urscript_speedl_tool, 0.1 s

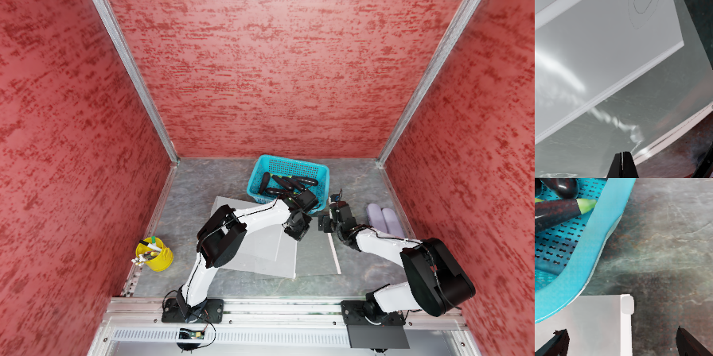R 262 817 450, -3 73 68, 100 -1 5, 78. L 142 814 382, 34 94 6, 61 -26 75, 0. Camera 880, 0 77 64, 100 0 0

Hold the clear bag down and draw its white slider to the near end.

speedl(in_tool([0.000, 0.000, 0.000, 0.00, 0.00, 0.00]), a=5) # right
rq_move(38) # right
speedl(in_tool([0.000, 0.000, 0.000, 0.00, 0.00, 0.00]), a=5) # left
rq_move(255) # left
